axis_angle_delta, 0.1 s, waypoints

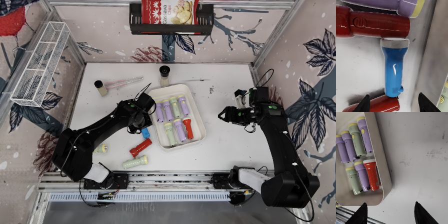R 259 -250 185, 33 40 -86, 0 -91 -42, 60. L 254 148 93, 18 -2 -98, 41 -91 9, 59. Camera -90 32 911, 46 -2 -89, 0 -100 2

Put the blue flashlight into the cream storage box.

right position: -0.1 0.0 0.0; rotation: 0.65 0.73 -0.19 0.7
left position: 0.2 0.6 -0.4; rotation: -0.61 -0.33 -0.72 3.8; gripper: 6.0
